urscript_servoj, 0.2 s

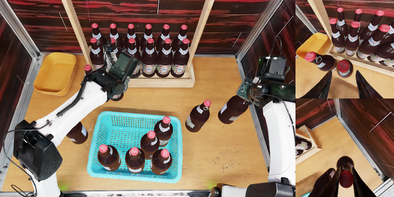R joints -12 83 86 -59 12 17, 349 -409 266, 48 -30 -82, -54 -84 0, 29. L joints -36 112 102 -42 -40 -38, 464 105 234, 75 26 -61, 30 -95 -3, 56. Camera -7 -12 867, 48 -4 -88, -1 -100 3
servoj([-0.2115, 1.4495, 1.4939, -1.0214, 0.2018, 0.3010]) # right
rq_move(177) # right
servoj([-0.6252, 1.9479, 1.7792, -0.7404, -0.6968, -0.6688]) # left
rq_move(103) # left

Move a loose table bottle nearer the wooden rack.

servoj([-0.1155, 1.5564, 1.5808, -1.0763, 0.3802, 0.5073]) # right
rq_move(255) # right
servoj([-0.6410, 1.8129, 1.7413, -0.7030, -0.6697, -0.5593]) # left
rq_move(101) # left
